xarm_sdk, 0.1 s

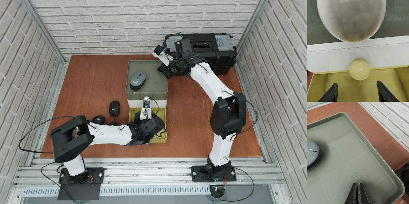R 455 -70 222, 43 62 -65, 84 -55 3, 0. L 279 5 92, 88 -3 -48, -7 -99 -8, 59. Camera -141 -39 908, 51 1 -86, -1 -100 -2
right.set_servo_cartesian([455.4, -70.4, 222.4, 177.5, -49.1, 58.8])
right.set_gripper_position(0)
left.set_servo_cartesian([279.4, 4.9, 91.9, -171.0, -61.1, -11.9])
left.set_gripper_position(544)

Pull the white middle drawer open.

right.set_servo_cartesian([447.9, -64.5, 210.8, 180.7, -47.8, 57.5])
left.set_servo_cartesian([285.9, 1.3, 110.0, -178.5, -66.6, -2.3])
left.set_gripper_position(539)
